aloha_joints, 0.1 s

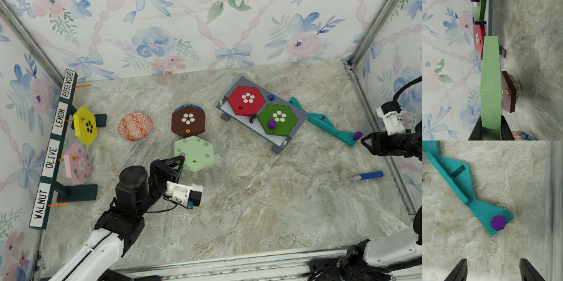R joints -35 96 63 -32 -26 -34, 349 -465 94, 54 15 -83, 10 -99 -11, 52. L joints -24 65 25 18 12 95, 307 123 164, 73 -58 -37, -29 23 -93, 15. Camera 3 52 853, 47 -2 -88, -9 -100 -2
[-0.412, 1.128, 0.439, 0.310, 0.212, 1.664, 0.16, -0.614, 1.680, 1.091, -0.565, -0.460, -0.597, 0.56]

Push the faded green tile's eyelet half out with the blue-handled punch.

[-0.412, 1.128, 0.439, 0.310, 0.212, 1.664, 0.00, -0.585, 1.606, 1.070, -0.604, -0.346, -0.321, 0.57]
